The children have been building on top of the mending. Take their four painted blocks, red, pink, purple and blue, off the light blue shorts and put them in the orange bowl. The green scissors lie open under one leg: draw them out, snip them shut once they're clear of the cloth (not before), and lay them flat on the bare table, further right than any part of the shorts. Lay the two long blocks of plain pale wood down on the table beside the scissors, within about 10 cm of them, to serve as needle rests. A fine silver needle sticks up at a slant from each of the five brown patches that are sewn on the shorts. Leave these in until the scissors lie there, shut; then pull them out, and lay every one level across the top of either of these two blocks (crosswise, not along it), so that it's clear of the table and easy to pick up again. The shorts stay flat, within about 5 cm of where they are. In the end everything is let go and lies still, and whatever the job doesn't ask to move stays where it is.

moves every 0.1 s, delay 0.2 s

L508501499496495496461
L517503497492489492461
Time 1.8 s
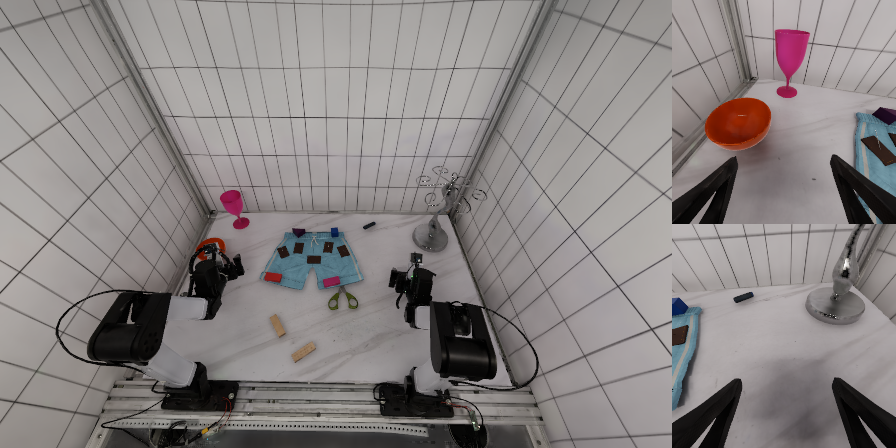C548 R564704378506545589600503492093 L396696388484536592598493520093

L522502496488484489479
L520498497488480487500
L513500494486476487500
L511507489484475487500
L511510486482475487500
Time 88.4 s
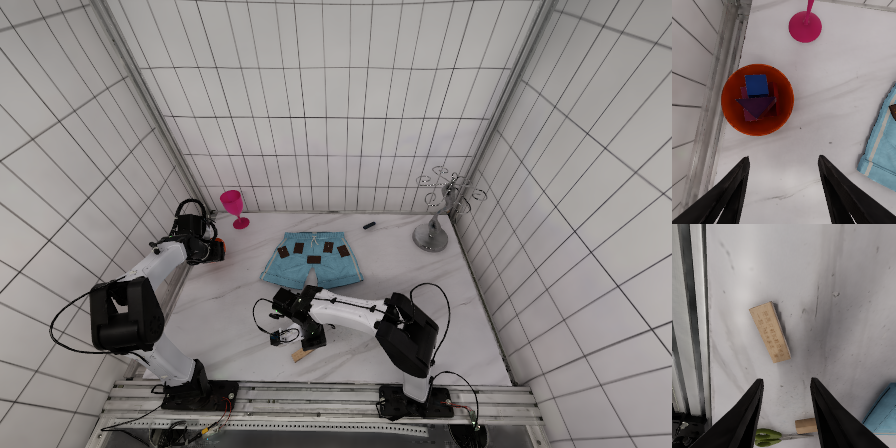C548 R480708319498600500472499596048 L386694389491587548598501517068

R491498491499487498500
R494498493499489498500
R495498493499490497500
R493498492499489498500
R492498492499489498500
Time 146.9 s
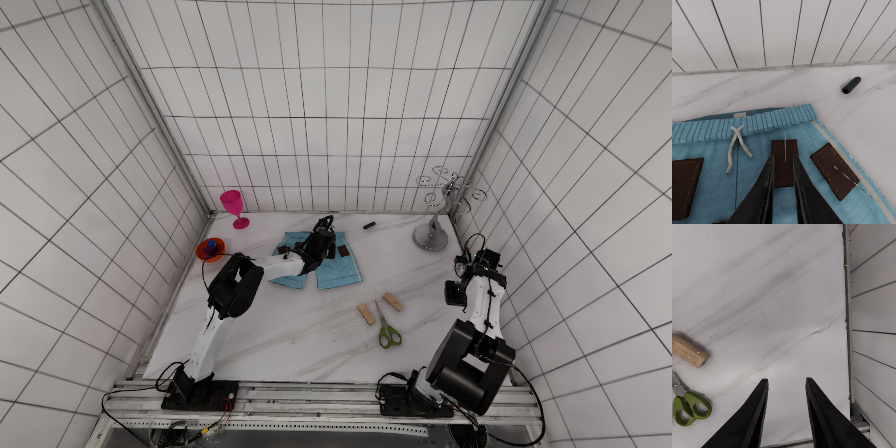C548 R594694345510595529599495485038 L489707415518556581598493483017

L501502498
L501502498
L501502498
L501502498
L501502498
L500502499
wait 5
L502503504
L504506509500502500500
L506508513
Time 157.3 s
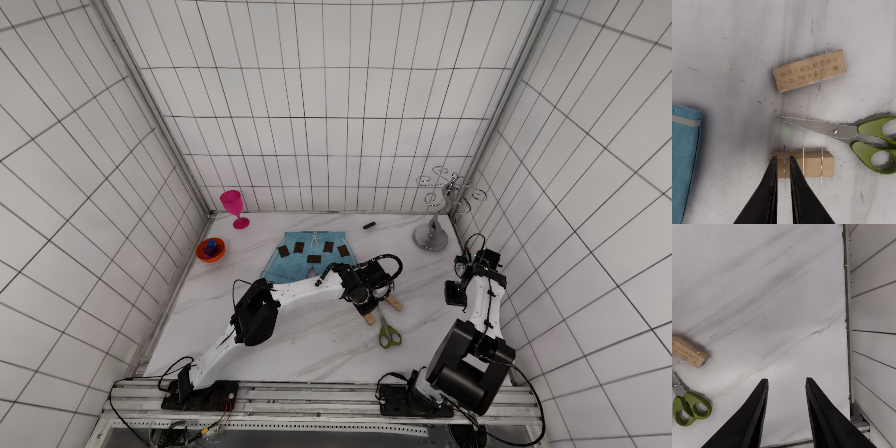C548 R594694345510595529599495485038 L526713350529594517550500413010

L498470505498494498507
L494468510496489496507
L489480514493483495505
L486487518490479493500
L486489524490476491500
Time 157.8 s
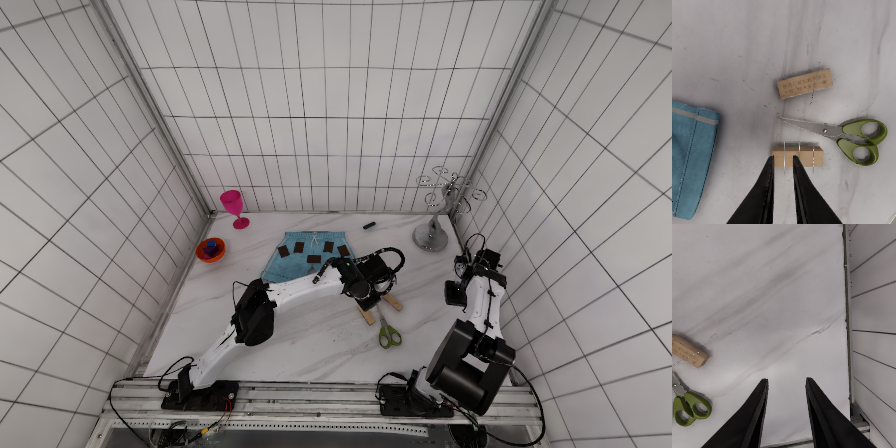C548 R594694345510595529599495485038 L527705351530594518553499415017

L488488524490475489500
L490487523490475488500
L493484522491475487500
L495480524492475485500
L495479525492474485500
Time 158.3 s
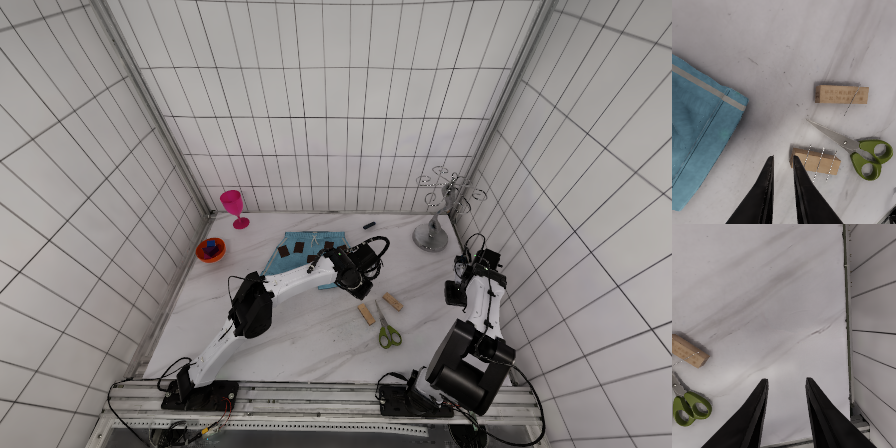C548 R594694345510595529599495485038 L521707360530594515574487434017

L494478526492474485500
L495476527493474485500
L495477526493474485500
L494478525492475485500
L493478525492475485500
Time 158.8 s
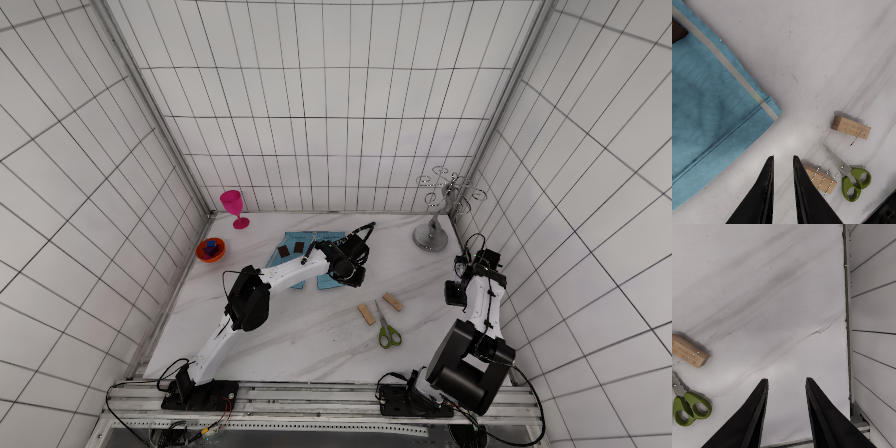C548 R594694345510595529599495485038 L517708369536592516588472461017

L493478526492474485500
L493478526493474485500
L494478526493474485500
L493479526493475485500
L493478527493475485500
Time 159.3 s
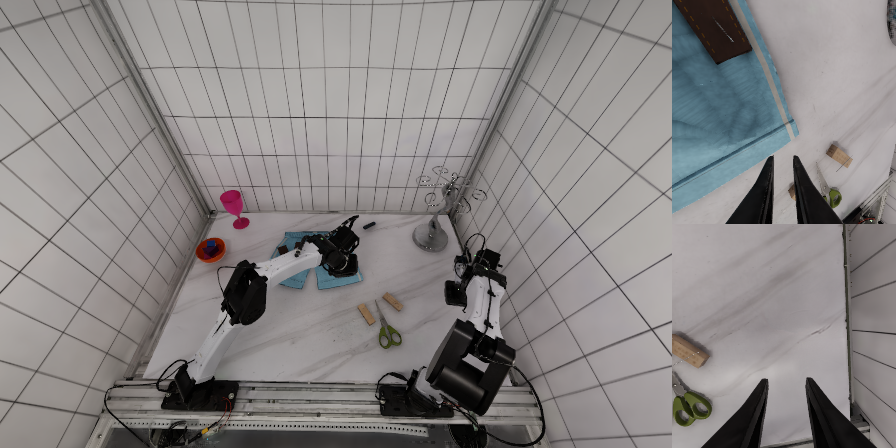C548 R594694345510595529599495485038 L513708380541589518591459496017

L493479527493474486500
L492481527492474486500
L493482527492474486500
L494483528493475486500
L494485529493474486500
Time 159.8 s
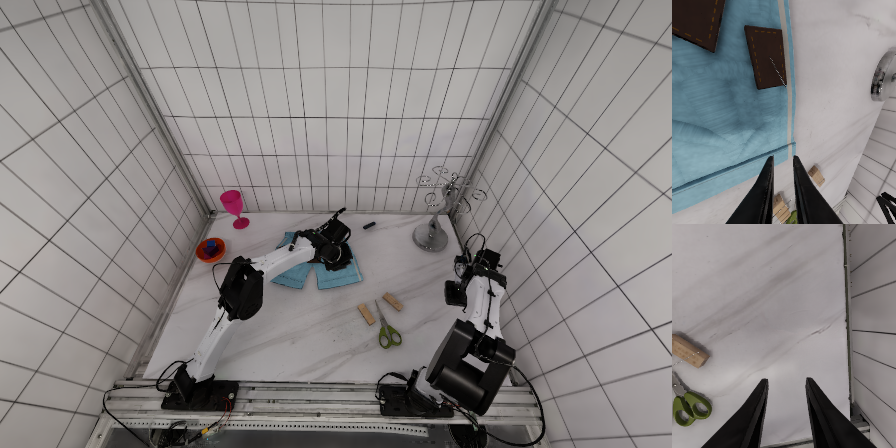C548 R594694345510595529599495485038 L509706388545587522583451525017

L495488529493475486500
L497492522494481489500
L497496520494483490500
L497499519494484491500
L497500518495484491500
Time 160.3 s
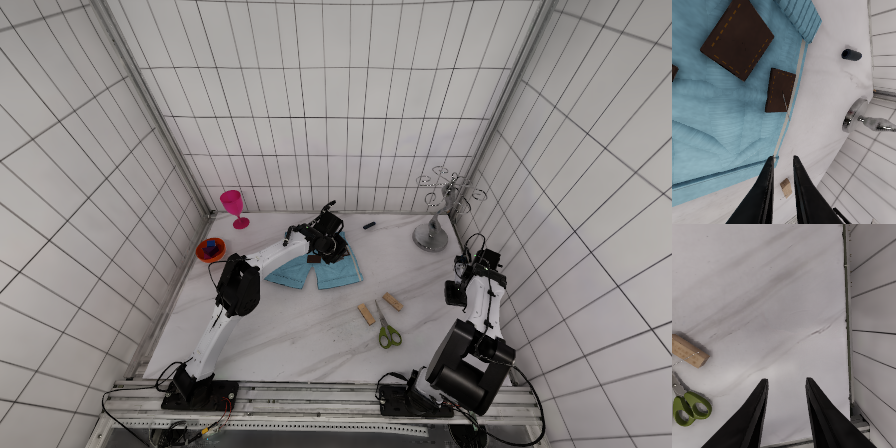C548 R594694345510595529599495485038 L506703396548583528567445550017

L498499515496488493500
L499500513497489494500
L499502512497490494500
L498504512497489494500
L497505513497489494500
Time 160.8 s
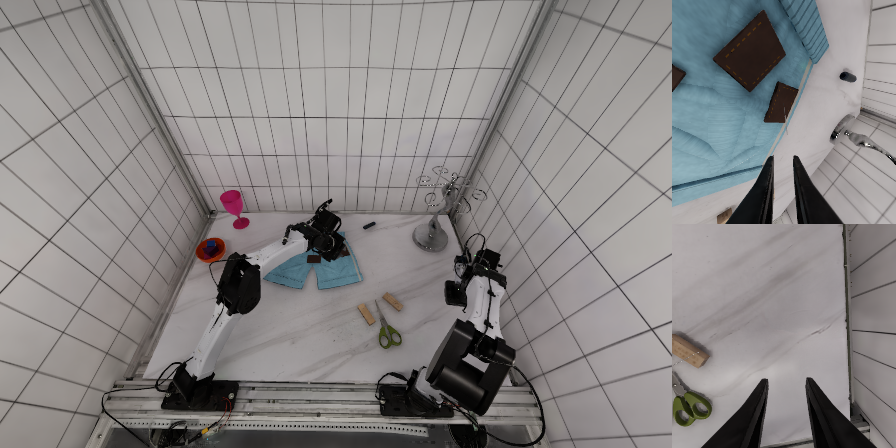C548 R594694345510595529599495485038 L505704400549582530555444562017

L496506514497489494500
L496508511497491496500
L496508508498493497500
L497506505499495498500
L498504504500497498500
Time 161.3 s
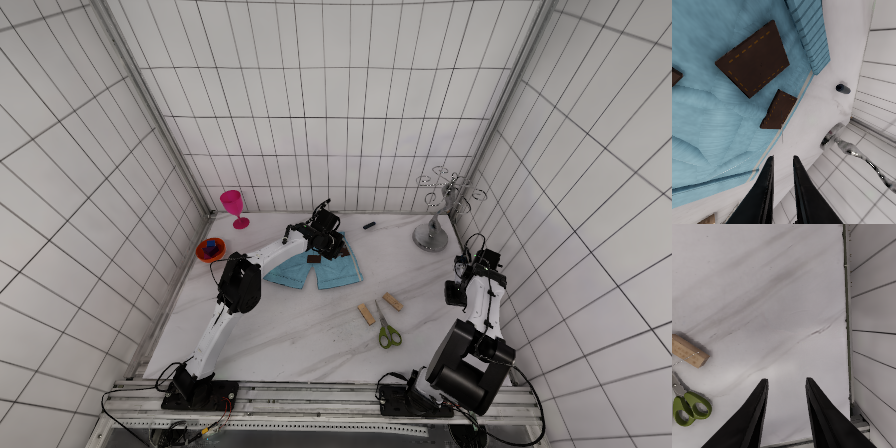C548 R594694345510595529599495485038 L504705402550581533546444569017

L497504504
L497503504
L497501504
L498500503
L499499502
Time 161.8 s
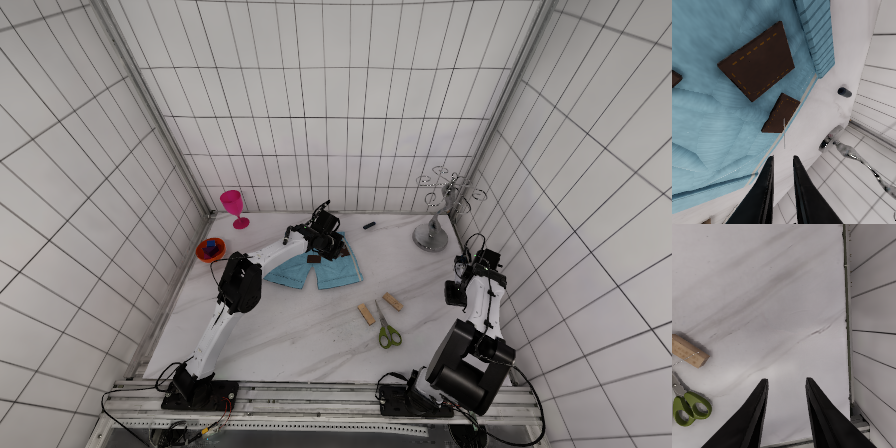C548 R594694345510595529599495485038 L504706403550580533544444570017

hold
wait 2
L502503501
L505508504500501501500
L507512506
L509515508500503501500
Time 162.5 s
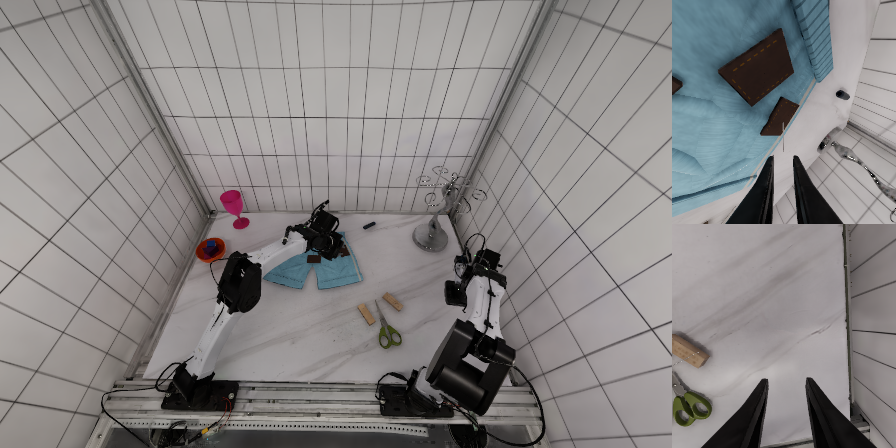C548 R594694345510595529599495485038 L504706404550580534542443571017

L509515504499503501500
L509511501500503501500
L507507499500503501495
L507504499500503501495
L507502499500503501493
